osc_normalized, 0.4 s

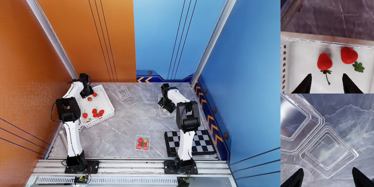R 403 -265 67, 10 -9 -99, -69 -72 0, 84. L 533 401 81, 28 20 -94, 60 -80 1, 53. Camera -132 -66 892, 65 1 -76, 1 -100 -1

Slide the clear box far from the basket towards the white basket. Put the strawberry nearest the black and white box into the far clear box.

[0.009, -0.006, -0.155, 0.000, 0.000, 0.000, -0.79, 0.037, 0.033, -0.132, 0.000, 0.001, 0.005, -0.15]
